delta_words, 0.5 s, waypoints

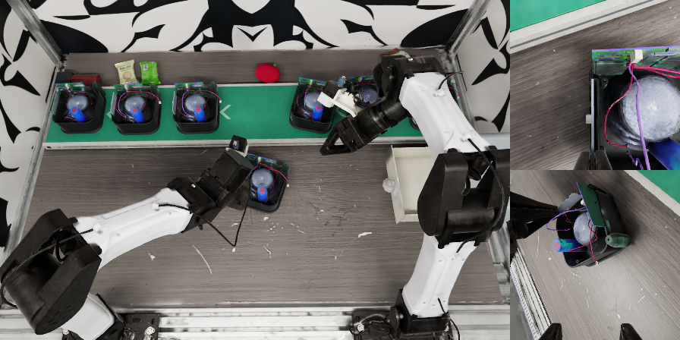R 143 728 376, -69 71 -17, 52 64 56, 37. L -65 816 333, 19 83 53, 94 0 -34, 1. Camera 881, -2 91 41, 100 2 0

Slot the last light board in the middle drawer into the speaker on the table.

R right 0 close 1 L near 1 tipaway 0 open 16
